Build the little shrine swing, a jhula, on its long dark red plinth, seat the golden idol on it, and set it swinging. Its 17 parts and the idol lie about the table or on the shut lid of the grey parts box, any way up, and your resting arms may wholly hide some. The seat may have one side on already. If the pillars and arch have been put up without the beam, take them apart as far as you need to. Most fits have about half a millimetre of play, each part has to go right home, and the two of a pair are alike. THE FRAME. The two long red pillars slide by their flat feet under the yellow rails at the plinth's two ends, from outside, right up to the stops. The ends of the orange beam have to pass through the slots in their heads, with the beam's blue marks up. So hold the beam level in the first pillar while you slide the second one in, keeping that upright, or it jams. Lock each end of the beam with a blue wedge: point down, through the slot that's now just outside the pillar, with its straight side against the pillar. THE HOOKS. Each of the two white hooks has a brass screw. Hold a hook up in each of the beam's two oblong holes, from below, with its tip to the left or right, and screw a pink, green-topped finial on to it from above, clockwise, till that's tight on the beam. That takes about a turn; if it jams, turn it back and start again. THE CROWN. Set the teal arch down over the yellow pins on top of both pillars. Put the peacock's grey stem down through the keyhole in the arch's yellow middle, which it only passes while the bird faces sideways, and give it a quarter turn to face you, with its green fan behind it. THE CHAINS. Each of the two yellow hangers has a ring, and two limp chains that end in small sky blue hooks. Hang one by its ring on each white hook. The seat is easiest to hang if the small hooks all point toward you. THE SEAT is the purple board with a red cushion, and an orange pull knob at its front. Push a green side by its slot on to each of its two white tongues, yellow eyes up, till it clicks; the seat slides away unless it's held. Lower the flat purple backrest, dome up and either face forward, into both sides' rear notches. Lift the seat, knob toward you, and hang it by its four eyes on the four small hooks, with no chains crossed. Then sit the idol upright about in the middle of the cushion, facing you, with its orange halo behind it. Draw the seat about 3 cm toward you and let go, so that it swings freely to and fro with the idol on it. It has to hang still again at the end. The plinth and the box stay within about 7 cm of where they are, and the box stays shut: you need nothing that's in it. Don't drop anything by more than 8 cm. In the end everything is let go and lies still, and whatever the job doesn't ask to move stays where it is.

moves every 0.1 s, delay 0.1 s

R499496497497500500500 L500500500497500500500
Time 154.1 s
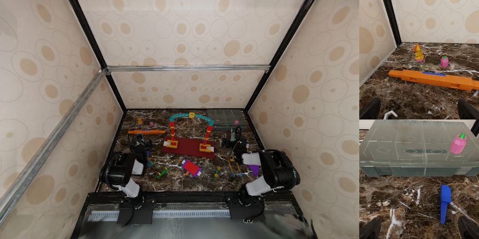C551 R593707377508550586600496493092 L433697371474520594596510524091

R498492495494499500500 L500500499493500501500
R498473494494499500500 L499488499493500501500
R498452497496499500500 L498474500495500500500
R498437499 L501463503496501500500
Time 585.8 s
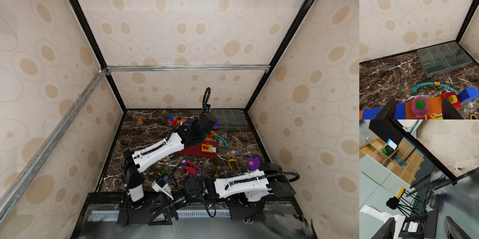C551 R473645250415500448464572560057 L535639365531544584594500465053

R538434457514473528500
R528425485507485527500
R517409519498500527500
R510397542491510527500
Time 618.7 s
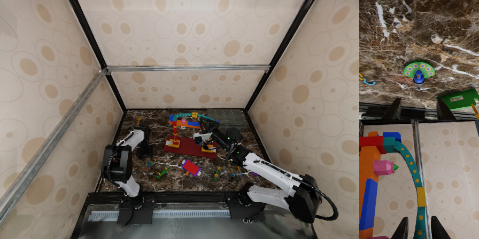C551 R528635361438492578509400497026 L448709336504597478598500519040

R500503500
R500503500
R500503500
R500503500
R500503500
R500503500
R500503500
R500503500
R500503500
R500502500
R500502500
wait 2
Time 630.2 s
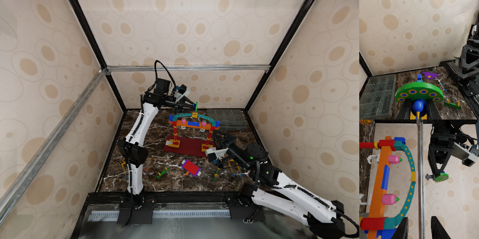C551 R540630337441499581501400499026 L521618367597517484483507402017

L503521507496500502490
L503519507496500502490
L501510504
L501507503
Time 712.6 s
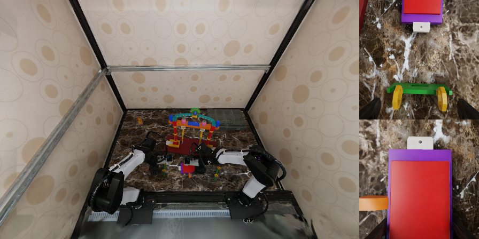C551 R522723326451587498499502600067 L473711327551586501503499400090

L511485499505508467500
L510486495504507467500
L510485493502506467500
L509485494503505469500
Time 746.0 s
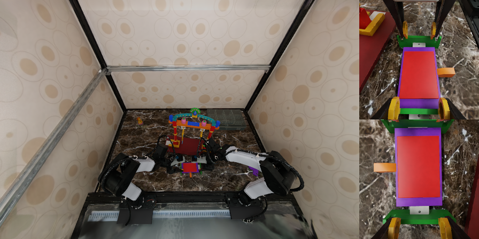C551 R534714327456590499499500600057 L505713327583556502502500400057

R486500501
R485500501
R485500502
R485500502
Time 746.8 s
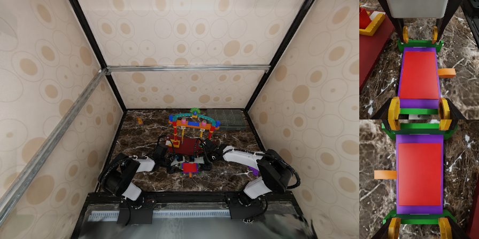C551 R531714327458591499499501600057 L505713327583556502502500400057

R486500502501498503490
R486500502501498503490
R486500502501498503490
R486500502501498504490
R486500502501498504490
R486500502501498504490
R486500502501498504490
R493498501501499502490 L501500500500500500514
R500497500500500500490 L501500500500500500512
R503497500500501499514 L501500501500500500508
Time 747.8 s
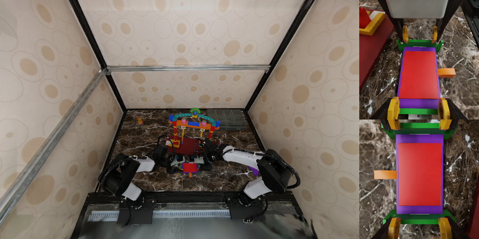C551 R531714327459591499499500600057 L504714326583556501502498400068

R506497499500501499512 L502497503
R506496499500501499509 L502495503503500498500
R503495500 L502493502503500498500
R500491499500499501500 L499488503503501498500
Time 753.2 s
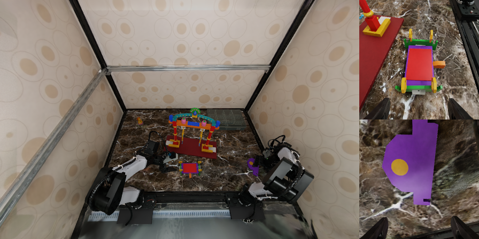C551 R627710320494600503588506454074 L494702326583556501501499400068

R502503494496502499500
R502503494496502499500
R501503495496501499500
R500503496
R499502498
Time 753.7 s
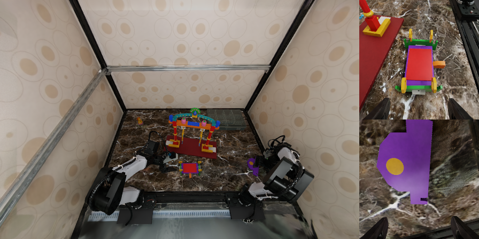C551 R628711319496600500588503452074 L494702326583556501501499400068

R499501499
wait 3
R497508500
R495515499500499499500
R494523498500500498500
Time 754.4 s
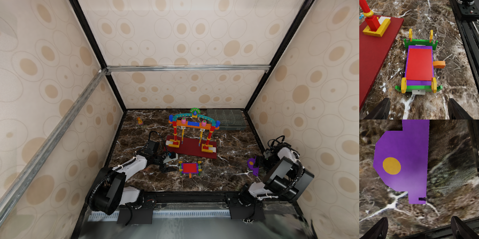C551 R628712318496600499588503452074 L494702326583556501501499400068

R495525498501500496500
R500519501502500496500
R502516503502501496500
R503513504502500497500
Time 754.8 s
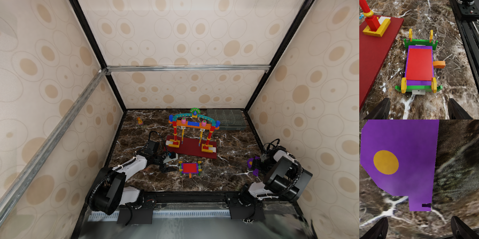C551 R626718317498600498588501452074 L494702326583556501501499400068

R501514502
R500512501
R501510502
R501510503
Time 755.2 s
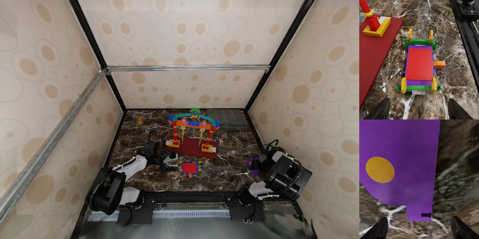C551 R626722317498600499588501452074 L494702326583556501501499400068

R501510503501500499500
R500509502
R500507502
R500505501
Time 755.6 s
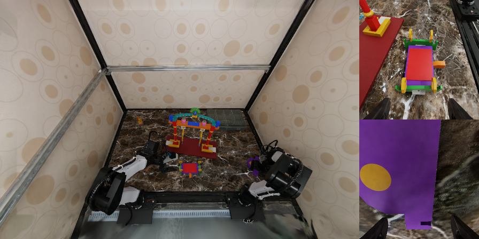C551 R627723318499600499587501451074 L494702326583556501501499400068

R499504501
R498504500
R498504499
R498504499
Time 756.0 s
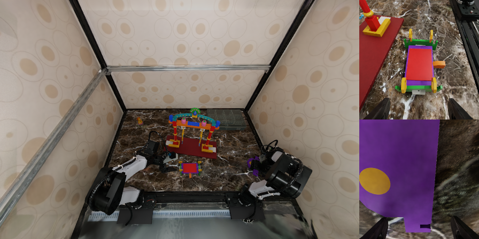C551 R627724318499600500587500451074 L494702326583556501501499400068

R498503499
hold
hold
hold
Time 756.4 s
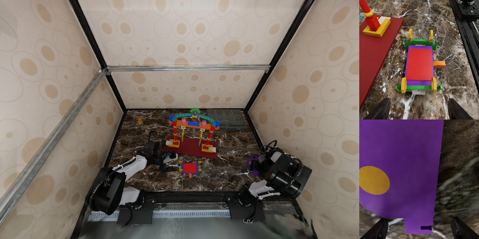C551 R627724318499600499588500452074 L494702326583556501501499400068

hold
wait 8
R500500500500500500460
R500501500500500500460
R498500501501500501463
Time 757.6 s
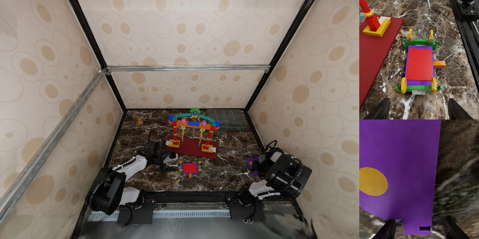C551 R627724318501600499587499452036 L494702326583556501501499400068

R497500500501500502483
R496500500500500502489
R496500500500500502489
R497500500501500502489
R497500500
R496500500
R496500500
R497500500
R497500500
R497500500
R496500500
R496500500
R497500500
R496493500
R496486499500500503490
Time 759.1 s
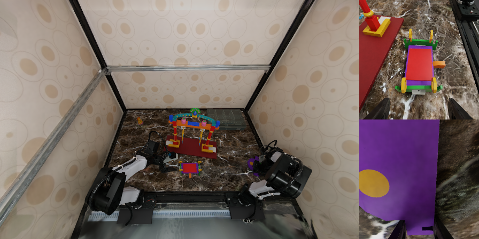C551 R627724318500600499587500452030 L494702326583556501501499400068

R495476500
R497468501499500500490
R501468504
R502473506
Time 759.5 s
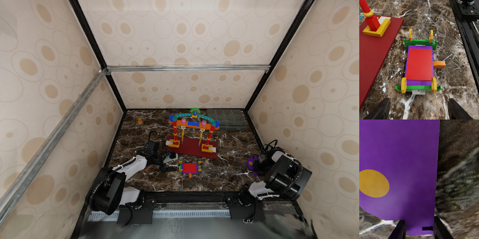C551 R624718318497600499588503452030 L494702326583556501501499400068

R504482504500501497490
R506488505501501496490
R508490505501501496490
R509490506502500495490
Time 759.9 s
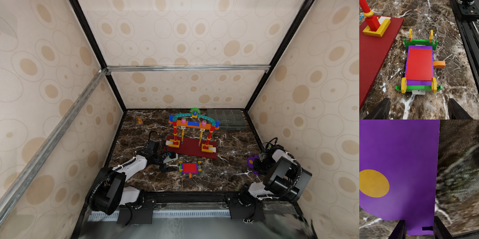C551 R623717318496600498587503452030 L494702326583556501501499400068

R509490506502500495490
R509489506502500495490
R509490506502500495490
R509490506502500495490
R509491505502500496490
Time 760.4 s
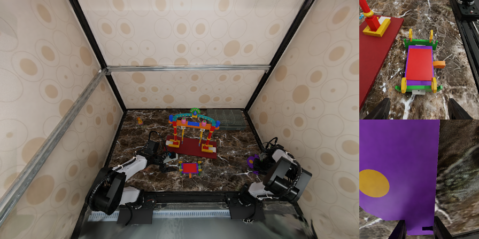C551 R624716319497600499587503452030 L494702326583556501501499400068

R507494503501500496490
R504497500
R502499498
R501500498
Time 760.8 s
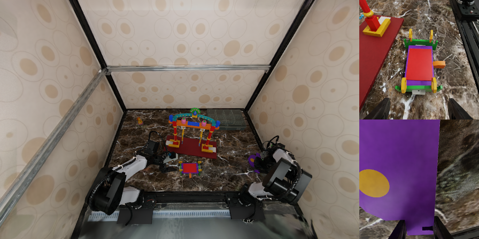C551 R625715319499600500588501452030 L495702326583556501501499400068

hold
hold
hold
hold
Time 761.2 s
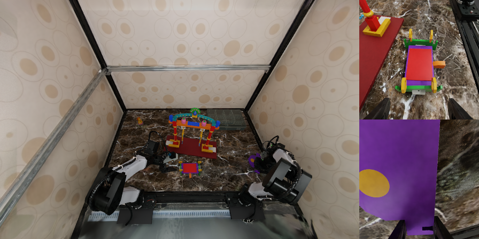C551 R625714319499600500588500452030 L494702327583556501502499400068

R481497500504496508490 L504492506502492500500
R463494499508492515490 L508483513503484500500
R444479504518486519490 L516460514504474497493
R431468508525482522490 L520445512504467493493
R427458513530480523490 L522437509503464491490
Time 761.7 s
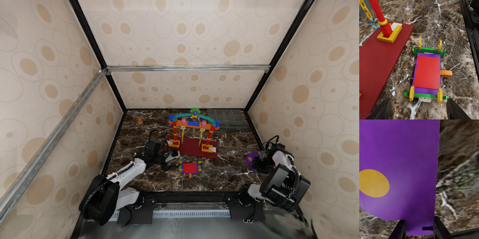C551 R613706321489598518591517463030 L501689328583552520519507402060

R427454516532479523490 L520436510501461489493
R430449520533479522490 L517443513499461491490
R434442524536479520490 L515443515500461493494
R436443527537479519490 L512442516502462492491
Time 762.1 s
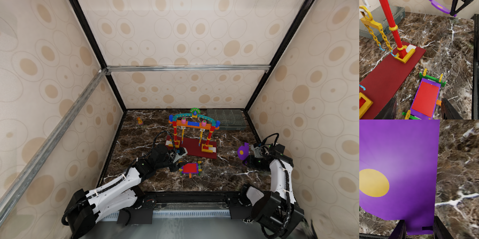C551 R596693326472586542593536488030 L510674325579547540541507409049

R439444529538480519490 L510441515503462492493
R439444528537480519490 L510439514505462492492
R440443527536481518490 L510436513506462492495
R445447525533483516490 L511433511507463491500
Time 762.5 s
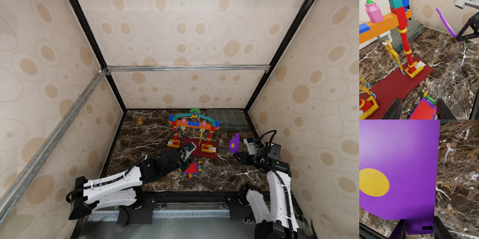C551 R575675332448559562585545529030 L521652324567539563566507425038

R452449524532486515490 L511433510507464491500
R459454523528489514490 L512438508506467491500
R463456520526489513490 L512443505505471492500
R466457519525490512490 L504457505504480493500
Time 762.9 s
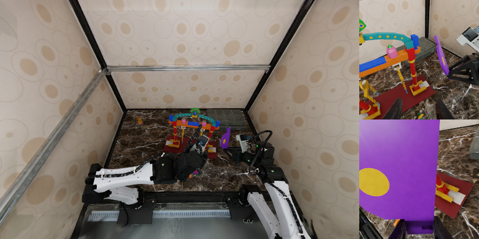C551 R562666335433539563574546550030 L531634323555530578581504442038

R468459519524491511490 L498468504502488493500
R469456517525492511490 L491483505502492496500
R469451516527492511490 L492489504501494497500
R471449514527492511490 L494495503501495499500
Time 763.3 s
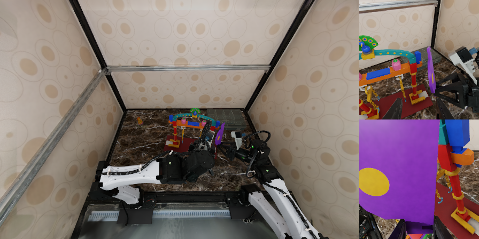C551 R551657337423522560563542566030 L532627324550527582585501448038

R471449512527492511490 L495497502501496499500
R474458510523493510490 L495496502501497499500
R476465508520493509490 L495496502501497499500
R485476505514496507490 L495496501
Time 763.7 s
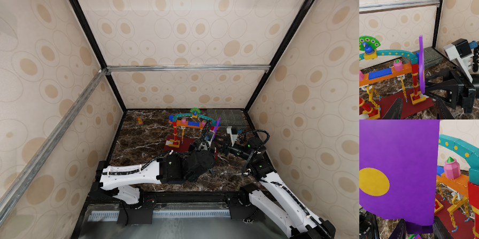C551 R541648340415506553551534579030 L532627324548526583586501450038

R492486503509498504490 L496496501
R498490502507499503490 L498497500
R500490502506500503490 L498497500
R500491502506500503490 L499498499
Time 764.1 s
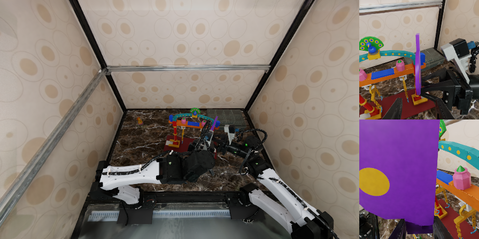C551 R540647340414504552550534580030 L531626324547526584587501451038

R500492502506500503490
R500492502506500502490
R500493502505500502490
R499494501505500502490
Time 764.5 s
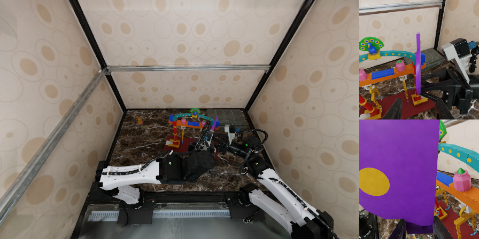C551 R540646340414502552550532581030 L531626324547526584587501451038

R499495501504500502490
R500496501
R500496501
R500498500
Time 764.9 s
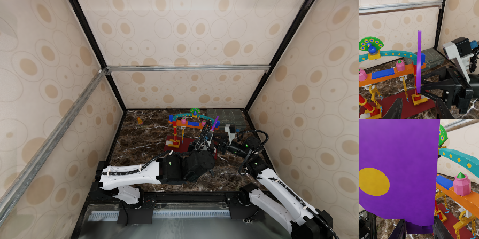C551 R540645341414500552549531581030 L531626324547526584587501451038

hold
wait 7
L505499504500502499500
L510497508500504497500
L514498514500504497500
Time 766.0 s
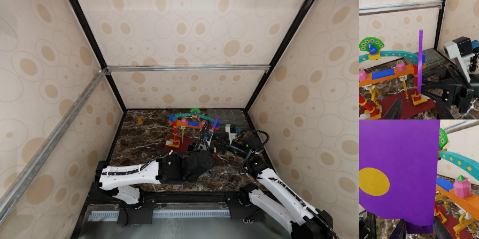C551 R540645341414499552549530582030 L531626324549526584586500450038

L516499519501504498500
L515501516501504499500
L517504515501504501500
L517506514501503501500
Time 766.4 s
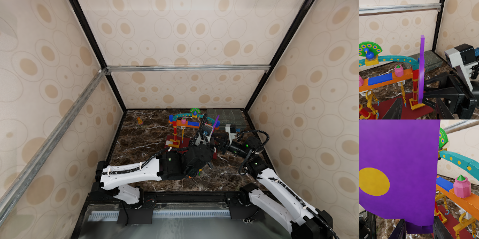C551 R540645341414499552549530582030 L533625328550525583586498448038

L515506513
L513506513
L513505512
L512506512
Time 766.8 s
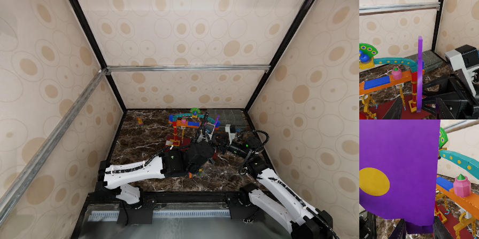C551 R540645341414500552549531581030 L535626331551525583585499448038

L512508512501501502500
L511509511501500502500
L510509511
L508507509501500502500
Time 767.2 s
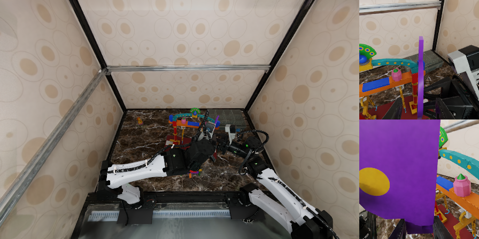C551 R540645341414500552549531581030 L536628334550526583586500449038

L507505508
L507504507
L507505506
L507505506
L507504506
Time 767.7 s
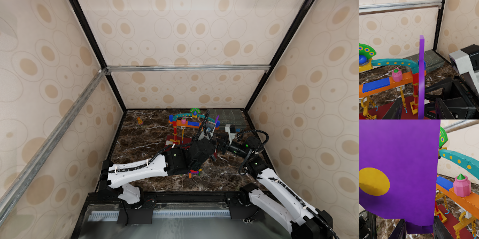C551 R540645341414500552549531581030 L536628334549526583586500449038

L506504505
L504502503
L502500501
hold
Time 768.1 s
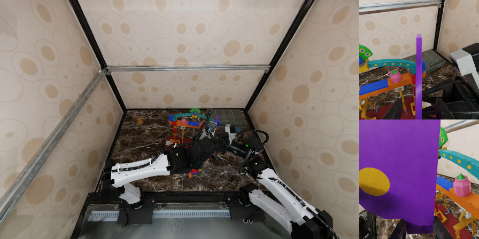C551 R540645341414500552549531581030 L538629335550526583586501448038

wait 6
L500501500
hold
hold
L500501500500499501462
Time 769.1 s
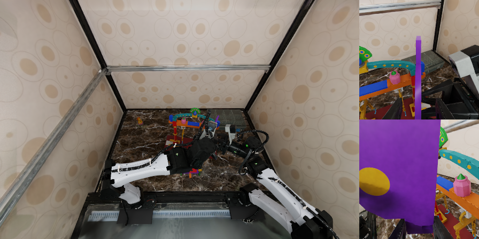C551 R540645341414500552549531581030 L538629336550525583586501448026

L500501500500499501462
L500501500500500500485
L500501500499500500495
L500501499499500500495
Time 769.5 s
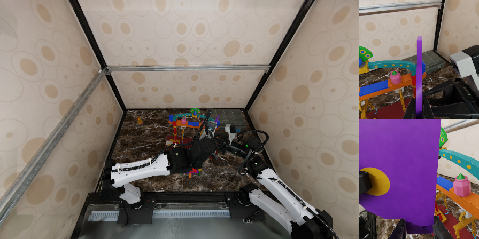C551 R540645341414500552549531581030 L537629336549525583586501449005

L500501499499500500495
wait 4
R500499501500500500514
R500499501500500500514
R500499500501500500511
